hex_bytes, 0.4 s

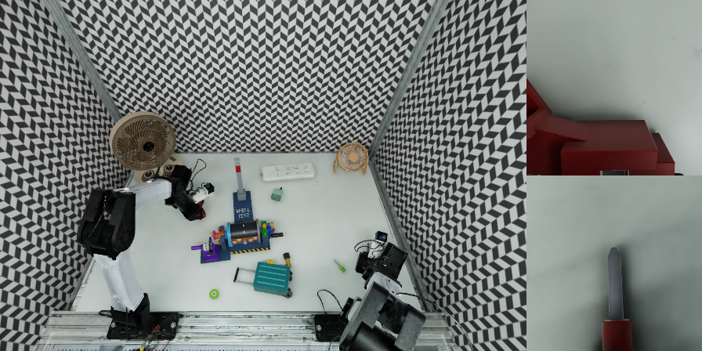R 365 858 321, 20 78 60, 94 0 -33, 29. L -270 842 503, 20 97 17, 65 0 -76, 41. Camera 871, -1 77 64, 100 1 0

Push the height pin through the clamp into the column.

7F48008037FE7F97FEACC7FD7FD800800800800B0D
